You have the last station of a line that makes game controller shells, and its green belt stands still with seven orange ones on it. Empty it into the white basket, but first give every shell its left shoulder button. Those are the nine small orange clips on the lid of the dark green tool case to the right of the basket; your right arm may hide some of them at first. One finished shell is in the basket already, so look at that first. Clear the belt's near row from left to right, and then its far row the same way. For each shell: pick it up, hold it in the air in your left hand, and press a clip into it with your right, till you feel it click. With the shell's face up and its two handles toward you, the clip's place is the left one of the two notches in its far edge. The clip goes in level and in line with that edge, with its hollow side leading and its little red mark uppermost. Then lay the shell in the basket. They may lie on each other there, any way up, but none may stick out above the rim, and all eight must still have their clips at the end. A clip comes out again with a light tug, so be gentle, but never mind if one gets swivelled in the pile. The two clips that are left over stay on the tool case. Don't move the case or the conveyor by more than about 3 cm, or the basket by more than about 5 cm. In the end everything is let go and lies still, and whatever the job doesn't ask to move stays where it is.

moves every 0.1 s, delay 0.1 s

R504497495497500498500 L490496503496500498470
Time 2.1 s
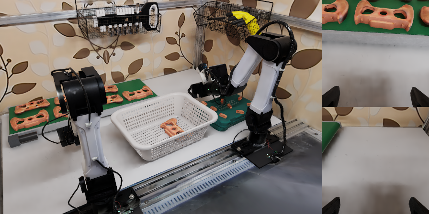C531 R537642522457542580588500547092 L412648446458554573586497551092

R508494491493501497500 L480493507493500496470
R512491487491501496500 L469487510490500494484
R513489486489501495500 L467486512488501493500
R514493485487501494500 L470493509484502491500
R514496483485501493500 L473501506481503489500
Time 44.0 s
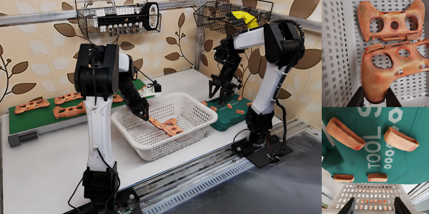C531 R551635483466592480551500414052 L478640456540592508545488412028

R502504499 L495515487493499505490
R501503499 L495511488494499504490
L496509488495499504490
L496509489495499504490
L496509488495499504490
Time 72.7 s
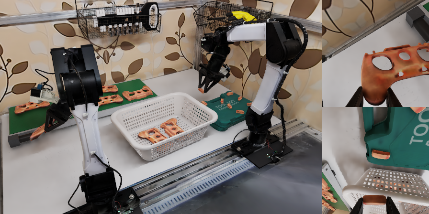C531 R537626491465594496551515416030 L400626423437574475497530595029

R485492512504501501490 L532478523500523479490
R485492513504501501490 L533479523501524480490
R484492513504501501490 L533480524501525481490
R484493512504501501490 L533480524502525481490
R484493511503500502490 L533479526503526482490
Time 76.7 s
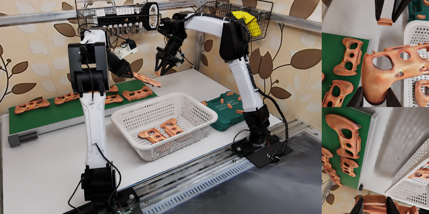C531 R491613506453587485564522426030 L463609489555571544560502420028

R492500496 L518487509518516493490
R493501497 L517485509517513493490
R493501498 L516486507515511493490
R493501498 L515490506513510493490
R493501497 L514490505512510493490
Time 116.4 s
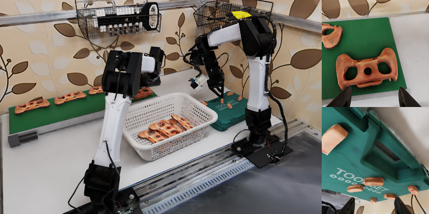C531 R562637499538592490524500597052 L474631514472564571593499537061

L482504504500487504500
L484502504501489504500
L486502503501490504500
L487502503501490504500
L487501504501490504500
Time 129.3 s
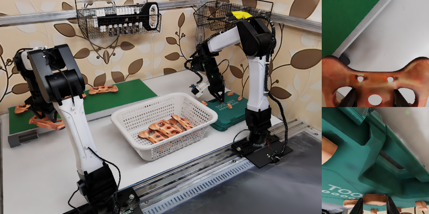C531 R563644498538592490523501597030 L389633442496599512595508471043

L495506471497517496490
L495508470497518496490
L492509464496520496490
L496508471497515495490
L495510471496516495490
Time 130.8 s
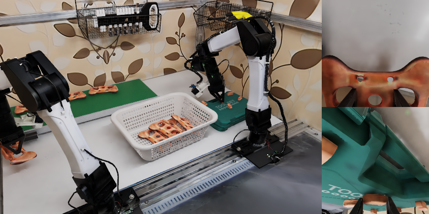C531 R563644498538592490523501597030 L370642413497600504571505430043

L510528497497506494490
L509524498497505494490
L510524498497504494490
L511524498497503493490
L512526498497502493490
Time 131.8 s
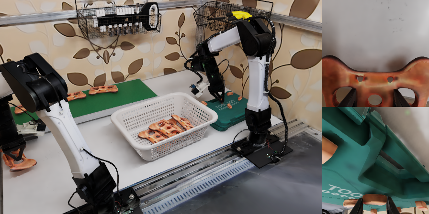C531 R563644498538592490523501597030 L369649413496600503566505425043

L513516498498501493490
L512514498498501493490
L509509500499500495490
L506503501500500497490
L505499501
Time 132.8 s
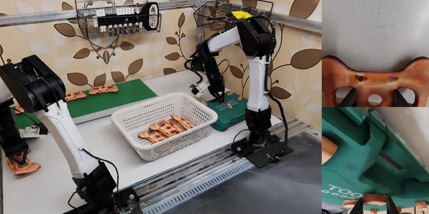C531 R563644498538592490523501597030 L372653412502600501566499425043

hold
hold
L500499500500500500520
L500499500500500500520
L500499500500500500519
hold
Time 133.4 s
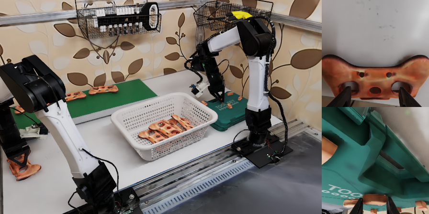C531 R563644498538592490523501597030 L372653412502600500566499425061

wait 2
L499492500502497501500
L499485500503495502500
L499483501507488505500
L499481502510483508500
L497481503512478510500
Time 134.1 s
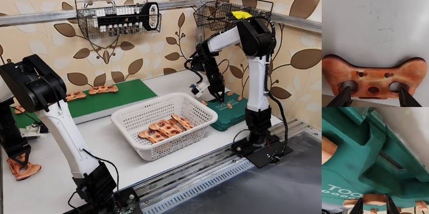C531 R563644498538592490523501597030 L374652412502600502570500428062

L492482504514476512500
L489484506515474513500
L489485506515474513500
L488484507515474514500
L487484508516474515500
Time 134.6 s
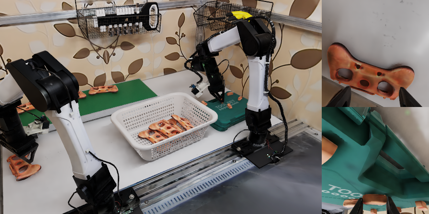C531 R563644498538592490523501597030 L377648410492599513586513451062

L488484508516473515500
L488484508516473515500
L487483509516473516500
L487483508516473516500
L487483508515473517500
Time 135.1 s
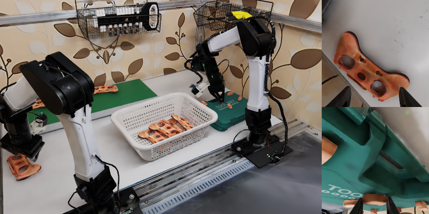C531 R563644498538592490523501597030 L380647410477595521594527482062

L486483507515473517500
L485483507515473518500
L485482506516472518500
L485481506516472518500
L485480505516471519500
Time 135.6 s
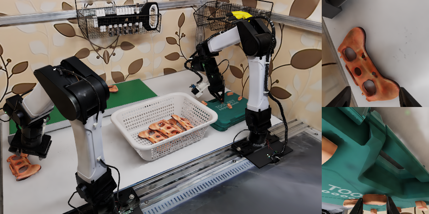C531 R563644498538592490523501597030 L383647410460589523592538513062

L485479505517471519496
L485479504517470519500
L485479503517470519500
L485478503518470519500
L486478502518469519500
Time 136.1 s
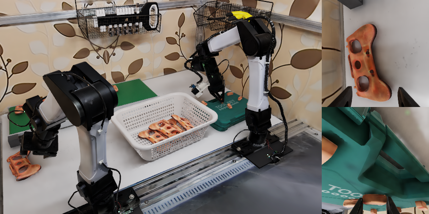C531 R563644498538592490523501597030 L386647411444581519579544543058

L487477501518469520500
L488477501519469520500
L489478500519469520500
L489478498519468519500
L490480498519468519500
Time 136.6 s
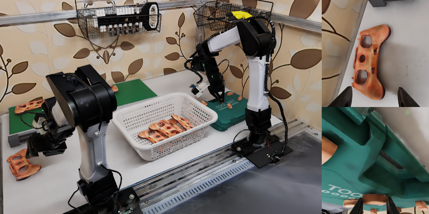C531 R563644498538592490523501597030 L388647411430570511556546569058

L492484496518468518500
L494485495517468518500
L494484495517468518500
L495483495517468519500
L495482496518468519500
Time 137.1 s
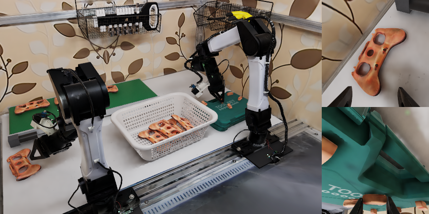C531 R563644498538592490523501597030 L390647411421561496526540588058

L496483495517469519500
L498485493516469518500
L499486492515470518500
L500488492514471518500
L501489491513472518500
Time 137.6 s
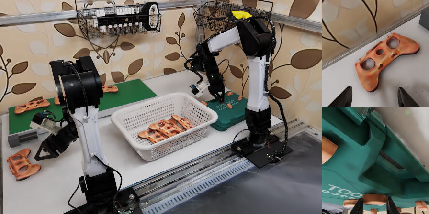C531 R563644498538592490523501597030 L391646412418553478491526596058

L501491490513473518500
L501491489512473518500
L499493489509479516500
L497494490506484515500
L495495491503489513500
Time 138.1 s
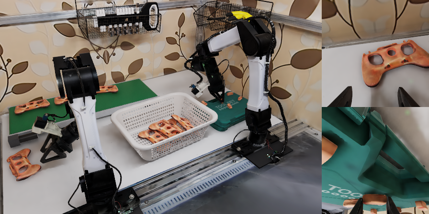C531 R563644498538592490523501597030 L393648411422549460458508591058

L494495495502493511500
L493493498500496510500
L493491500499499509500
L493490501498500508500
L493490501497501507500
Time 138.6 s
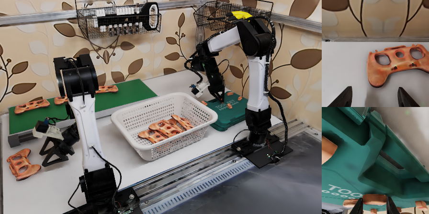C531 R563644498538592490523501597030 L393650409424547455450501586058

L493490501496502506500
L493490501496502506500
L494491501496502506500
L495493500497501504500
L497496500498501503500
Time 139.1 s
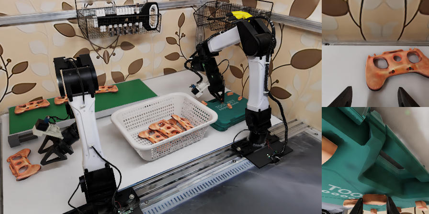C531 R563644498538592490523501597030 L392648409422543455451501587058

L499498500
hold
hold
hold
hold
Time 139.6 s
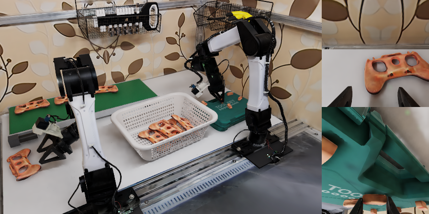C531 R563644498538592490523501597030 L391647409420540455451501587058

L497510497
L494517495
L492521494
L494517496
L494513500502502500500
L494512501502502500500
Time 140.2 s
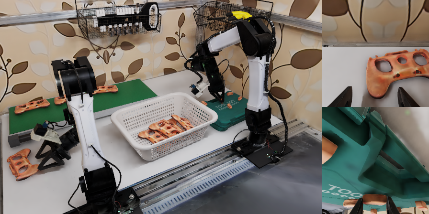C531 R563644498538592490523501597030 L390652407421541454450502587058

L494512499
L494511500
L495511500
L495511500
L495511498
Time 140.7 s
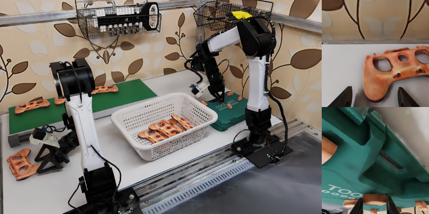C531 R563644498538592490523501597030 L388655407421541455451502587058

L496508499
L497505500
L498502501
L499502500
L499502500
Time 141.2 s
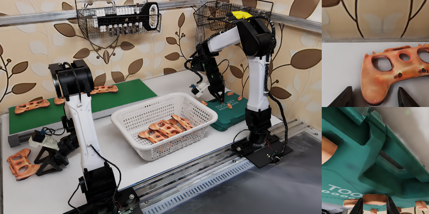C531 R563644498538592490523501597030 L387657406421542455451502587058

L499502499
hold
hold
hold
hold
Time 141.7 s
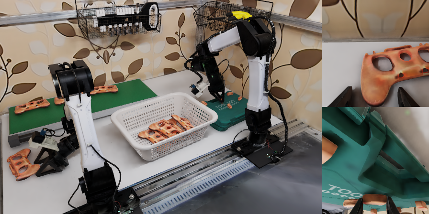C531 R563644498538592490523501597030 L387658406421542455452501587058

hold
hold
hold
R500494500 L501501500500501500483
R500488500 L500502499500501500483
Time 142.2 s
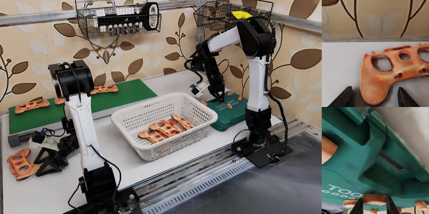C531 R563644498538592490523501597030 L387658406421541456452501588054

R498485500502504501490 L500502499500500500484
R498484500503507502490 L500502500500500499492
R496484499504510503490 L501502501501500499488
R494485498504512504490 L501502501501500499492
R491486499504514505490 L501502501501500499488
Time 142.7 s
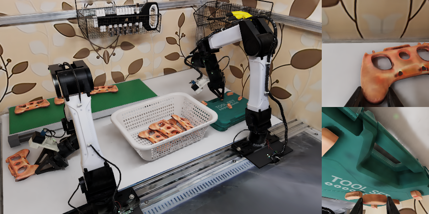C531 R562639499537593491528498596030 L387658406420540456452501588030

R490487499504515505490 L501502501501500499490
R488488499503515505490 L501502501501500499472
R487489498503515505490 L501502501500500499472
R487490498503515505490 L501487501500500499472
R488491498503515505490 L501472501
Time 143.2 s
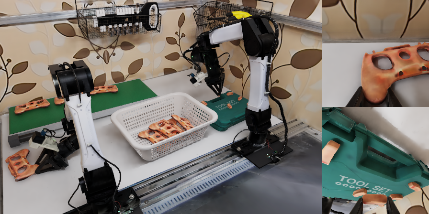C531 R559635499530595491543494590030 L387658406420540456452501588028

R490493498502512505490 L501469501
R488493499502512505490 L501458504501502497490
R487493499502512505490 L502454505500503493490
R488493500502510504490 L502461503499503492490
R487494499502511504490 L506461506497507487490
